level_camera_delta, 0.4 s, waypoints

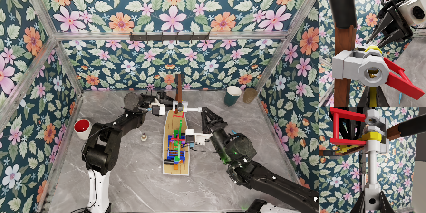R 169 556 424, -38 -23 90, -1 -97 -25, 21. L 77 582 477, 97 -8 -22, -6 82 -57, 11. Camera 900, 0 78 63, 100 0 0

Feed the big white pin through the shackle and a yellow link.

R491499501501500499489 L500498500500500499489
